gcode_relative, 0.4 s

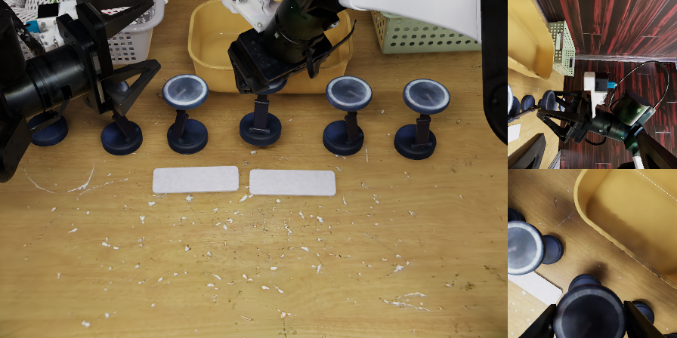R 384 -23 123, 32 27 -91, 59 -80 -3, 61. L 350 114 215, 58 -81 -2, 4 1 100, 86. Camera -258 -1 726, 63 -1 -78, -1 -100 0

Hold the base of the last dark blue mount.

T1 G91 G1 X-0.1 Y0.3 Z-12.7 A0.0 B-0.1 C-0.3 S19.8
T2 G91 G1 X1.0 Y1.2 Z0.2 A-0.1 B0.1 C0.7 S88.3
